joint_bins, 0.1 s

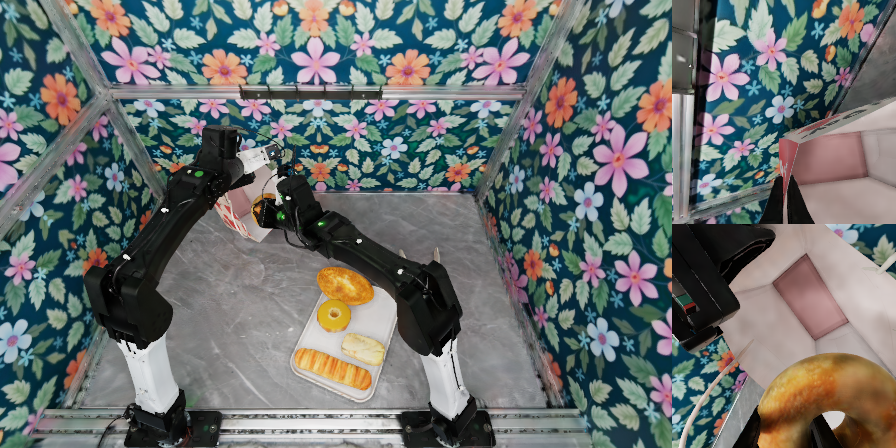R joints 42 118 105 -11 -7 38, 434 130 267, 57 71 -41, 41 -68 -60, 31. L joints -16 111 114 -33 -13 62, 553 183 324, 87 -1 -49, -47 -32 -82, 3. Camera -117 -53 890, 63 0 -78, 0 -100 0

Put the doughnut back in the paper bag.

128 136 135 130 128 128 50 128 128 128 128 128 128 0
